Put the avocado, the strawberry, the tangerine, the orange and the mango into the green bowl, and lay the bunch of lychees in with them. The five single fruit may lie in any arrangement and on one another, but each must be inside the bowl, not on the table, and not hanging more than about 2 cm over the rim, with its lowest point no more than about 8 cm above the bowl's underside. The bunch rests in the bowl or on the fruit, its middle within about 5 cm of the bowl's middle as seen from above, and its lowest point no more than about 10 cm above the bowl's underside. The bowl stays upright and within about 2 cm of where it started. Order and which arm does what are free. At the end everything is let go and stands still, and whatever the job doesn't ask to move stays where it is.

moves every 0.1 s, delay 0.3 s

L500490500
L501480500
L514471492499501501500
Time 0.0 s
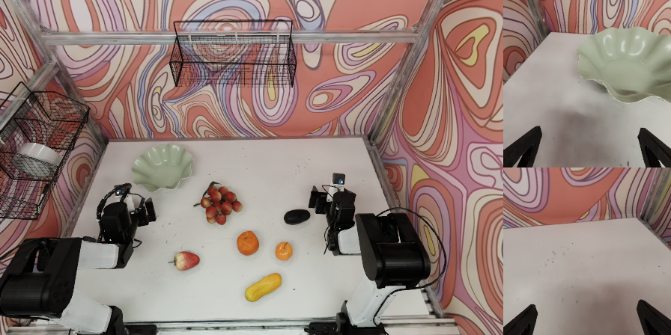C551 R565701388502534594600503496094 L404701375480541589598500522095

L527464486498502502500
L546475474491506505494
L556490463483508507494
L559505454476510510486
L557512449472510513489
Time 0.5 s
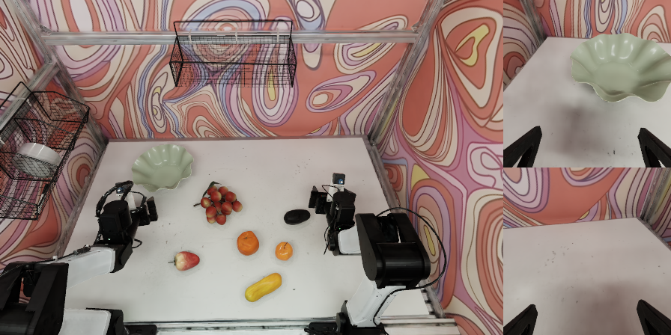C551 R565701388502534594600503496094 L414692371485542590599502515093

L554515446472512514490
L553516445472514515500
L551515445473516514500
L552515446474518514500
L554511447476520512500
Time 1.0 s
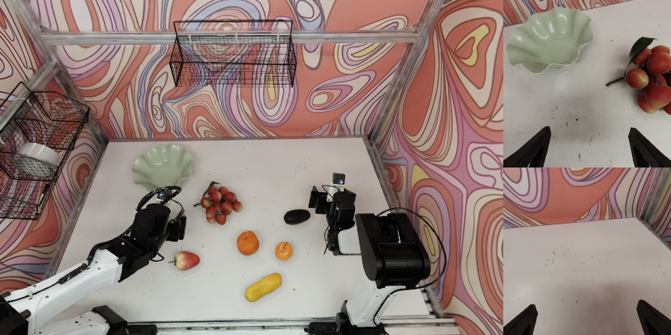C551 R565701388502534594600503496094 L443692355502562578599512488076

L557509447477523509500
L560506447478525506500
L562505446478527504500
L563504446480529501500
L564503446481530499500
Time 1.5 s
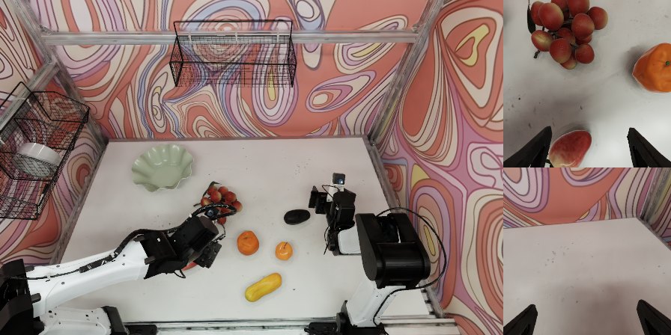C551 R565701388502534594600503496094 L471696336515583554587515453075

L556502452484528498500
L551501458487526497500
L536500469491520498500
L526499477493515498500
L515497487496509499500
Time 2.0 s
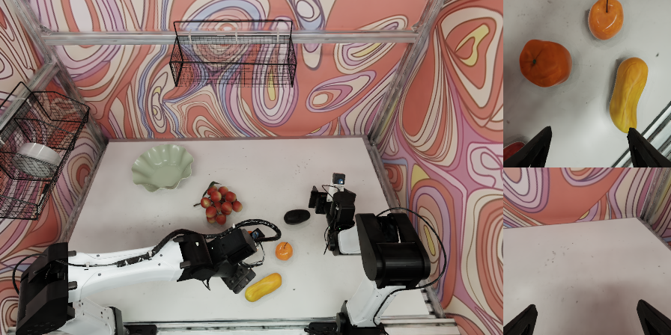C551 R565701388502534594600503496094 L497697317531591526564500423075

L509496493498506499500
L505497496499504500500
L504497496
L503497497
L503497498
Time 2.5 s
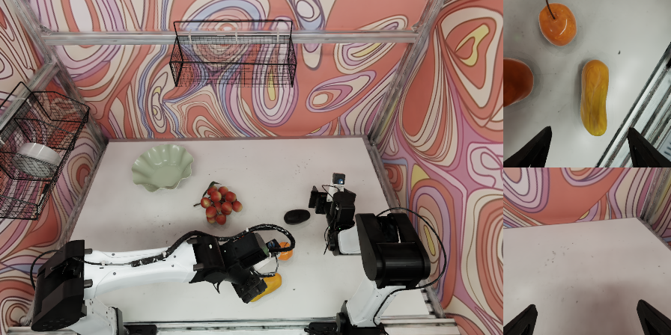C551 R565701388502534594600503496094 L505698311536592515553493415075

L502498498
hold
L499502498
L499501499
hold
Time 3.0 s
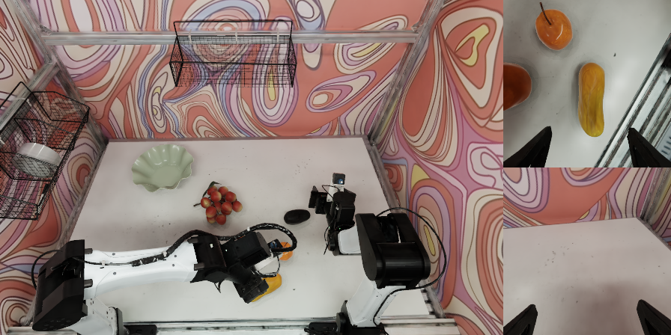C551 R565701388502534594600503496094 L506697311537592514551493414075

hold
hold
hold
hold
L500507499
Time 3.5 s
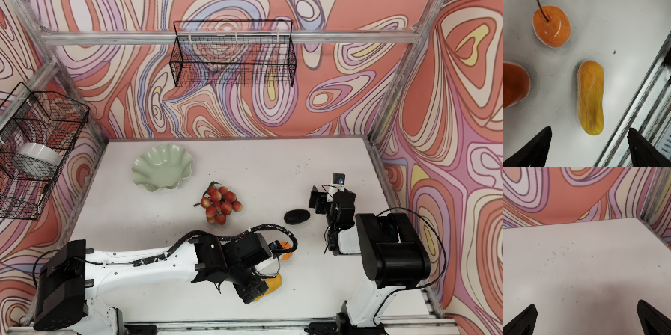C551 R565701388502534594600503496094 L506697310536592514551493414075

L500515498
L504533498
L507550498500501500500
L511554501
L515547504
L516529505502500495500
L513518505502500495500
L507510502501500496494
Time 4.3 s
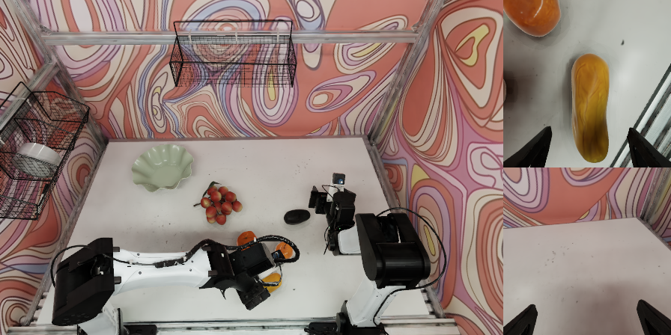C551 R565701388502534594600503496094 L507711310533594512550494414075

L503506501501500498494
L500505500501500499491
L498505500500500499494
L498505500500499500490
L497505499500499500493
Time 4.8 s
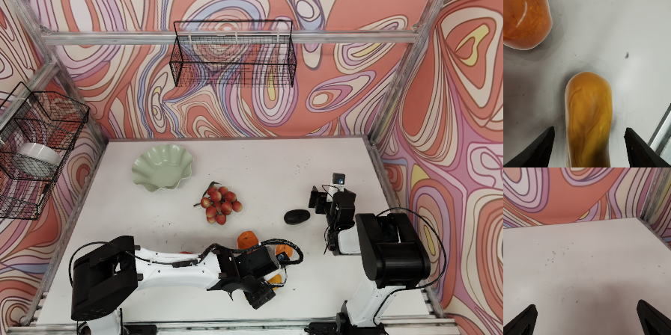C551 R565701388502534594600503496094 L511716311537592514550493414068

L496505499500499500491
L496504499500500501494
L498501500500500500460
L501499501500500500460
L501498501500499500460
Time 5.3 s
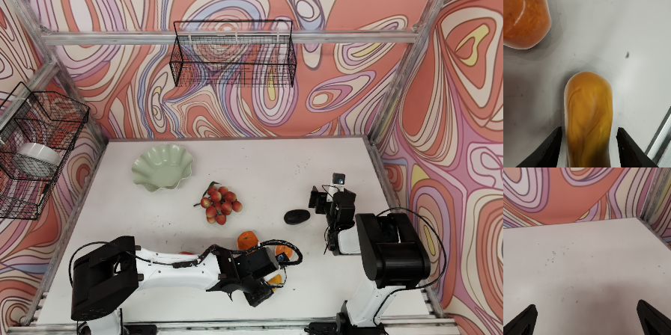C551 R565701388502534594600503496094 L511717311537592514550493413053

L500498501500499500460
L500490501500500500460
L500481500500500500460
L497460504500498500490
L495439509500497499490
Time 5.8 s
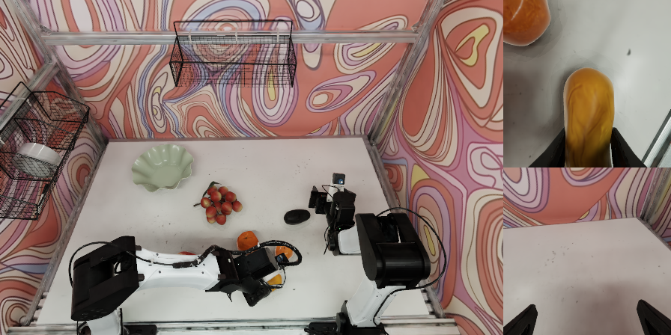C551 R565701388502534594600503496094 L511718311537592514550493413041

L483427526501492498490
L469428540501487499490
L451443554500482503490
L443456557500481505490
L441466556500481505490
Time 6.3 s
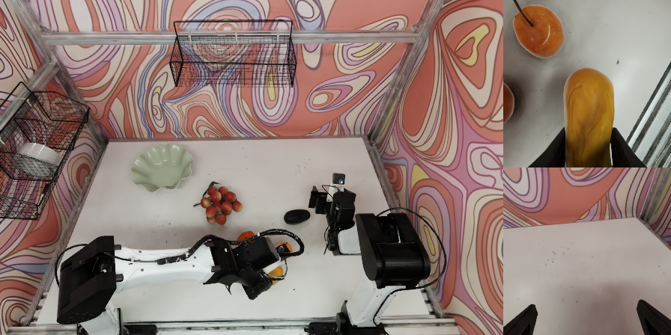C551 R565701388502534594600503496094 L509700317538591516554492416041

L441470556501481504490
L442476559502481502490
L444480561504481501490
L444484562505481500490
L446486563505481500490
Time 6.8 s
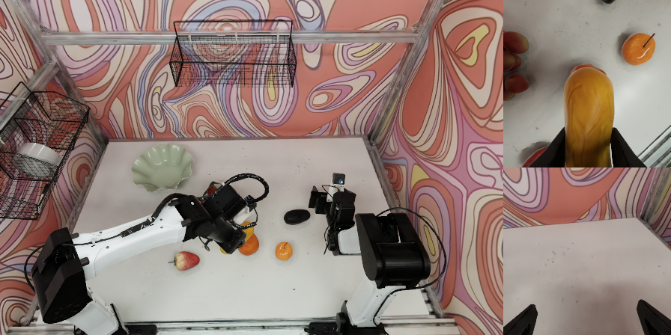C551 R565701388502534594600503496094 L489690339529593524575494434041

L447488566506480499490
L449493568506480499490
L449498568506480499490
L449498570507480498490
L450498571509480497490
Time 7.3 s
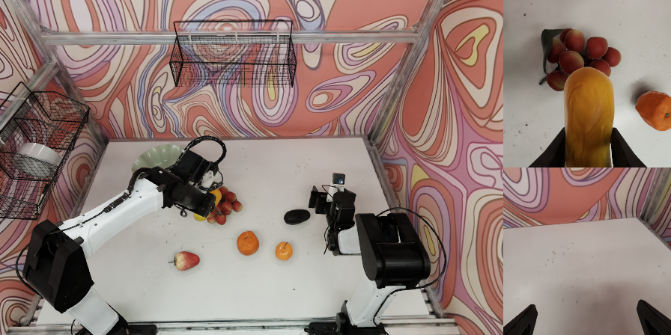C551 R565701388502534594600503496094 L466688365520592534591495459041

L451499570510480497490
L458499562510483496490
L464499555510484496490
L474495542508488497490
L482492533508491497490
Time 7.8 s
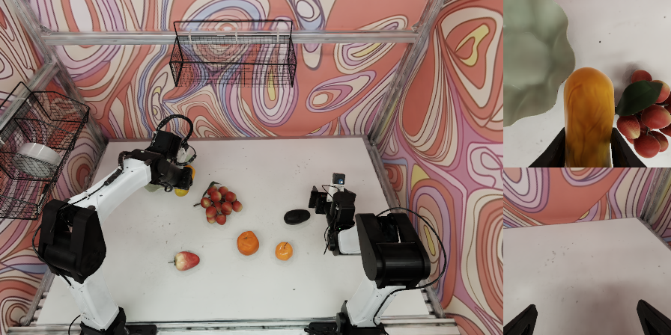C551 R565701388502534594600503496094 L443693392510590543599495487041

L490489522507494498490
L494489515505496499490
L495490512504497499490
L495490511504497500490
L495492509503497500490
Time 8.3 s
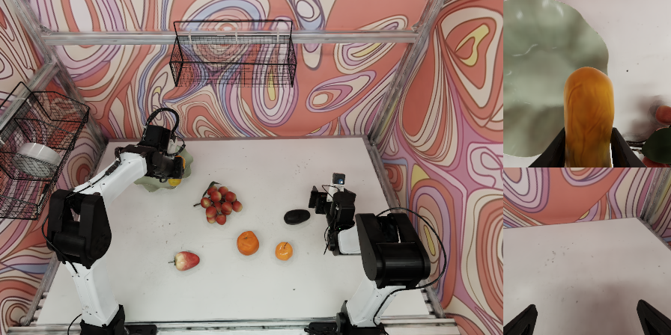C551 R565701388502534594600503496094 L437694400508587548600493496041

L495492509503497500490
L495493508503498500490
L495495505
L496498502
L499499501
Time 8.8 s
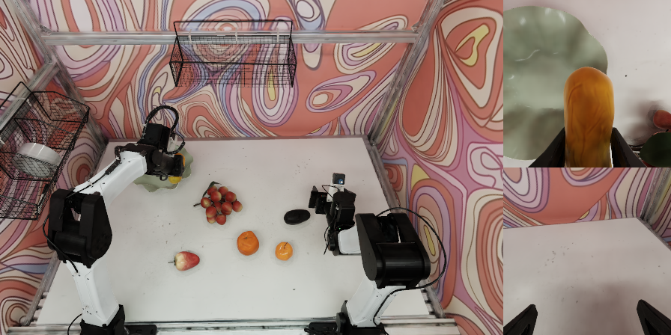C551 R565701388502534594600503496094 L436693402508586550600492497041

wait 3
L498500503
L496500507
L488502517
L482505524
L477510530
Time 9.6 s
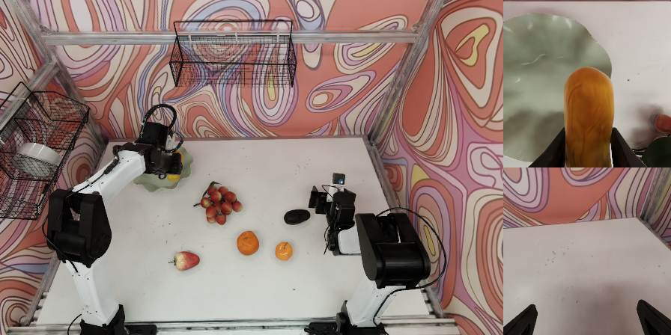C551 R565701388502534594600503496094 L435692404507585551600492499041

L476514530497502500490
L483521521496504499490
L490526511495505499490
L499537500495505499490
L505543498497505499490
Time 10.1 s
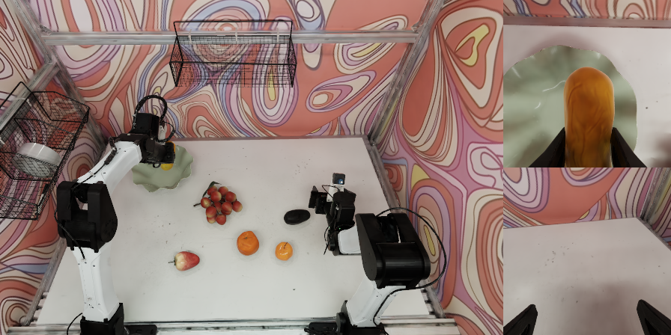C551 R565701388502534594600503496094 L425693417504584555600493503041

L506543497498504499490
L506545496498504499490
L506535497499504499490
L506526497500504498490
L506515497500504498490
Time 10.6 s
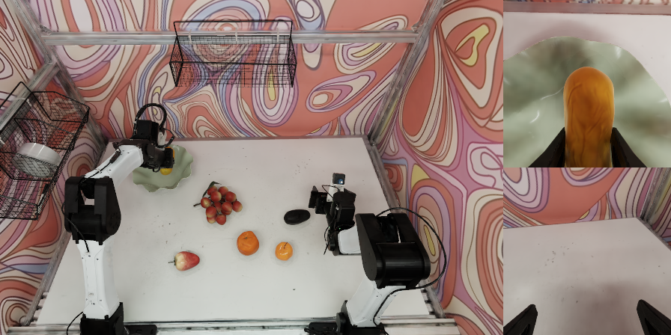C551 R565701388502534594600503496094 L422705419504585552600494502041

L506510497500504498490
L505509496498503499490
L505510494497503499490
L505511493497503499490
L505510493497503499490
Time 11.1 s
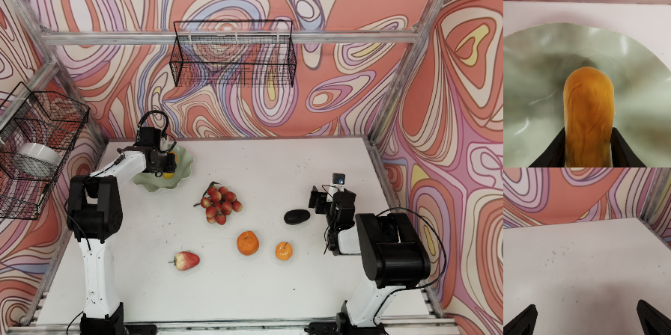C551 R565701388502534594600503496094 L423711420505585553600493502041

L504510493497503499490
L503508494497502499490
L502505496498502500515
L502503497499501500515
L500491497499500500514
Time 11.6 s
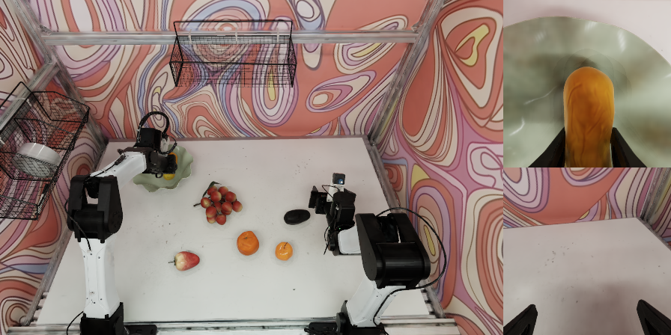C551 R565701388502534594600503496094 L423712420506585552600492500041

L499479498
L498453499
L498427502
L507419493503503501513
L515423478502506502513
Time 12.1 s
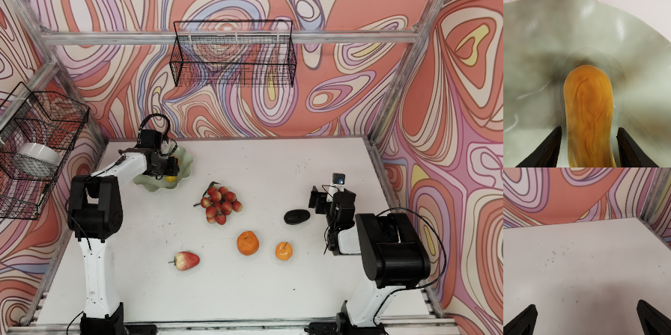C551 R565701388502534594600503496094 L424713418507587549600492499055

L531442451498511503520
L546454437498515504514
L557468427497519505520
L558474426497520505514
L553478431499520505507
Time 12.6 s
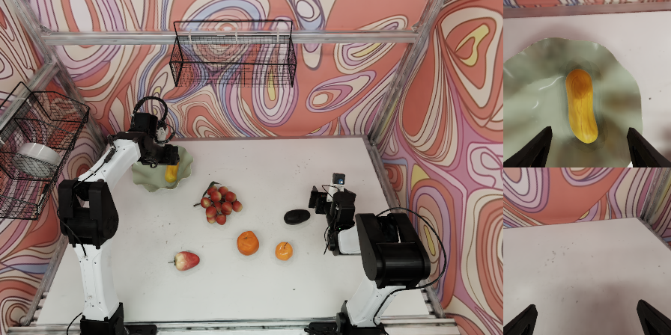C551 R565701388502534594600503496094 L431693410510588547599494491081

L550481432500520505500
L549484431500520504500
L549486432501520504500
L548489432501520503500
L548491433501520503500
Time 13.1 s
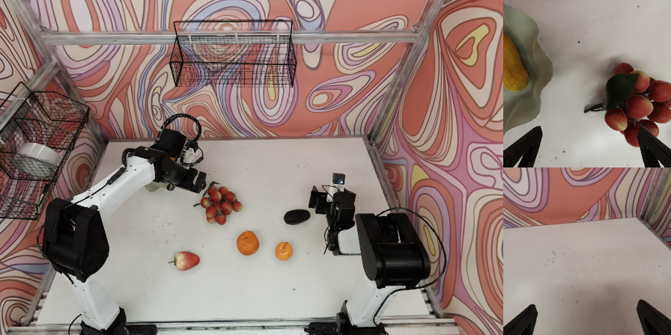C551 R565701388502534594600503496094 L455690383519591538593496464094

L547497435502520503500
L546501436502519502500
L539507445503516501500
L534508456504513499500
L524502474505507498500
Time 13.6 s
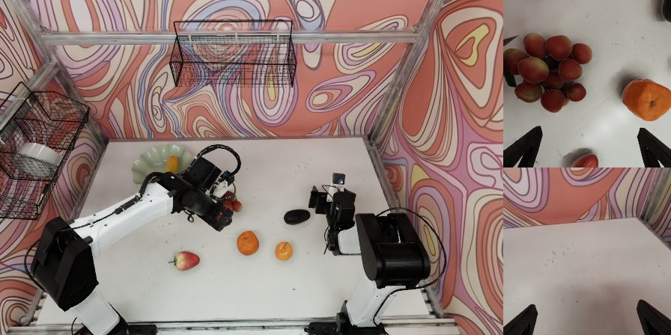C551 R565701388502534594600503496094 L479692354526593527576497435094

L518496486505503497500
L510489498506500496500
L504490502505498497500
L500490503504497498500
L500489503504497498500
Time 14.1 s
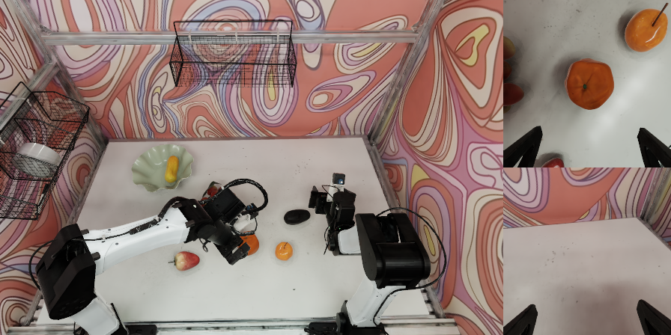C551 R565701388502534594600503496094 L491698337529593520562498421094

L500488503503497498500
L499489503503497498500
L499489502503498498500
L500491501502498499500
L500495501
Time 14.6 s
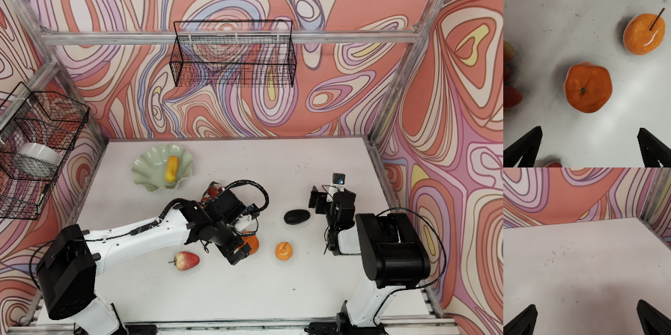C551 R565701388502534594600503496094 L491698337530593522562498422094

hold
hold
hold
L503507502
L506514504
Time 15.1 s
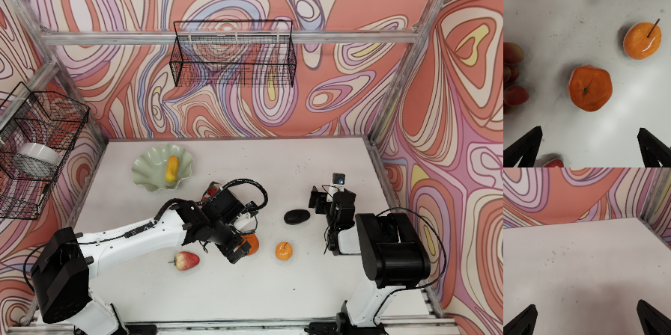C551 R565701388502534594600503496094 L491695338531592525564499423094

L513531509
L519548513
L519555514
L517552512
L514536510
L513524509502501498500
L508515506
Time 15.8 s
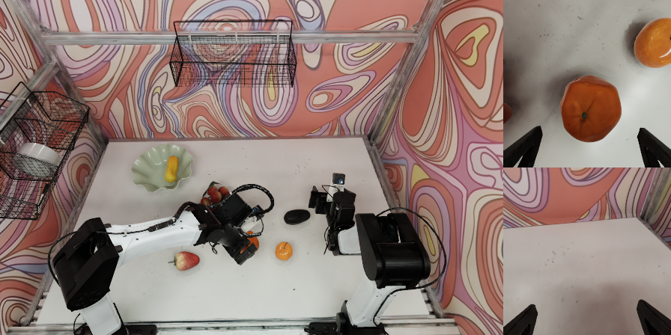C551 R565701388502534594600503496094 L496710341529593523564499423094

L504512503
L501511500500501500493
L500511499499501501493
L499512499499501501493
L498511498
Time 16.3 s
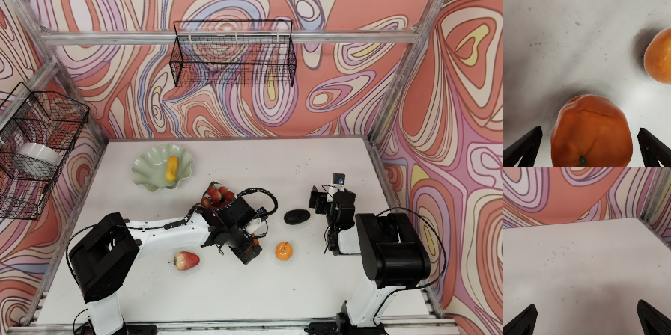C551 R565701388502534594600503496094 L499713344532591525564499423091

L498507498499501501494
L500502499
L501499500500501500460
L501499500500500500460
L501499500500500500460
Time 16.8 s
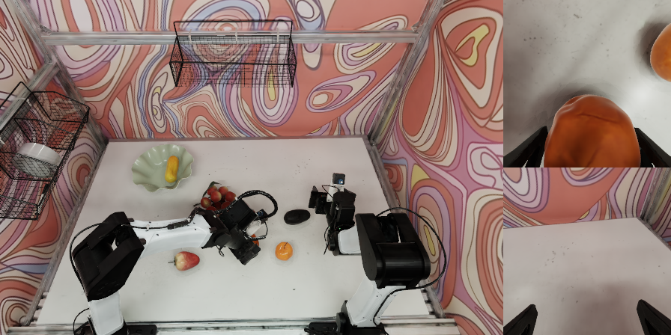C551 R565701388502534594600503496094 L499716343531592525564499423081

L501499500500500500460
L501489500500500500460
L501479500500500500460
L497457504499495500490
L493436508499490500490
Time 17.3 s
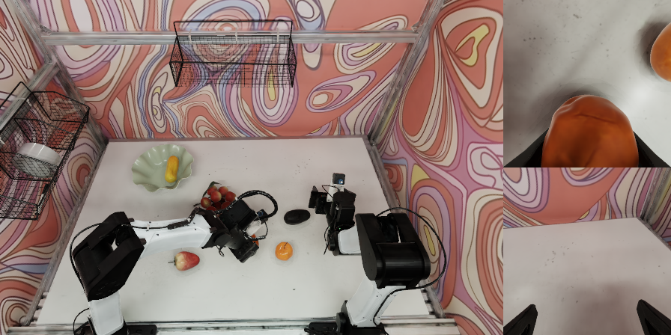C551 R565701388502534594600503496094 L499716343531592524564499423067

L477425520498477500490
L460425528497466501490
L443442535495457503490
L433459536494453505490
L431472534495452505490
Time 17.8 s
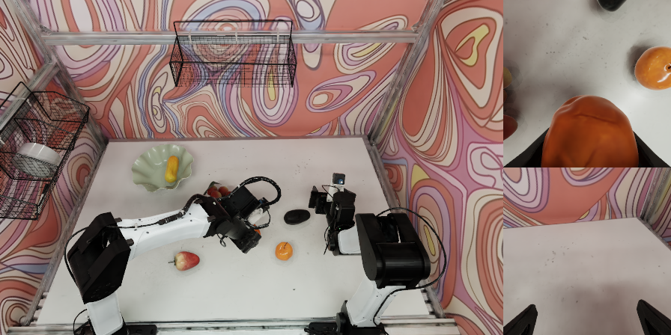C551 R565701388502534594600503496094 L499701347529592526570498429067

L432476533497451504490
L434482536500451502490
L435487538502451502490
L435494539504451501490
L437497540506451501490
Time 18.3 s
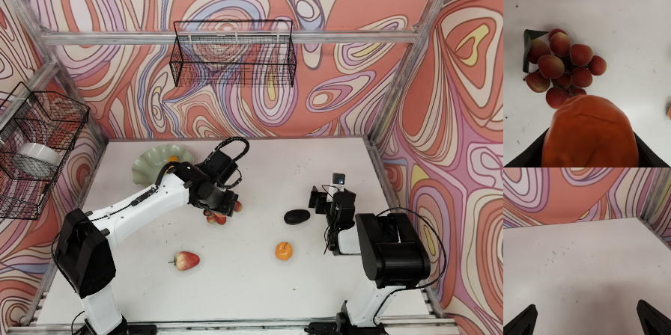C551 R565701388502534594600503496094 L477687364511594533597497477067

L437498541509452500490
L438498542512452499490
L439500543515453498490
L441502544517454497490
L449501541518459497490
